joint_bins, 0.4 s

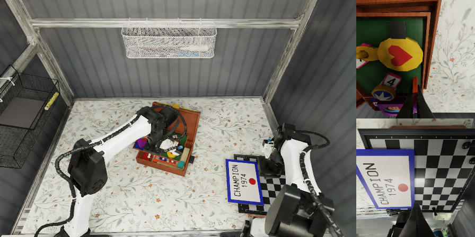R joints -24 79 63 -74 0 -16, 204 -390 128, -1 0 -100, -12 -99 0, 0. L joints -40 122 111 -75 -6 68, 337 38 113, 11 4 -99, -94 32 -9, 8. Camera -122 -49 882, 63 -1 -77, -2 -100 0

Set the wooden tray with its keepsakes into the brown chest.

128 128 128 128 128 128 0 122 126 116 140 125 122 0
